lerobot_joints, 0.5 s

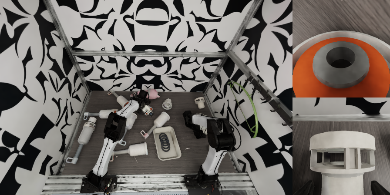R joints 4 110 61 -46 48 97, 311 -410 31, -1 -75 -66, -100 1 1, 80. L joints -27 142 122 -38 1 111, 536 32 44, 45 -23 -86, -57 68 -47, 87. Camera -91 66 900, 65 -5 -76, -3 -100 4
{"right_j1.pos": 4.4, "right_j2.pos": 110.5, "right_j3.pos": 61.0, "right_j4.pos": -45.6, "right_j5.pos": 47.8, "right_j6.pos": 96.6, "right_grip.pos": 91, "left_j1.pos": -26.7, "left_j2.pos": 141.8, "left_j3.pos": 121.7, "left_j4.pos": -38.3, "left_j5.pos": 0.7, "left_j6.pos": 110.6, "left_grip.pos": 99}

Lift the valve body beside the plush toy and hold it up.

{"right_j1.pos": 4.4, "right_j2.pos": 110.5, "right_j3.pos": 61.0, "right_j4.pos": -45.6, "right_j5.pos": 47.8, "right_j6.pos": 96.6, "right_grip.pos": 91, "left_j1.pos": -26.7, "left_j2.pos": 142.4, "left_j3.pos": 121.7, "left_j4.pos": -37.8, "left_j5.pos": 0.7, "left_j6.pos": 110.3, "left_grip.pos": 100}
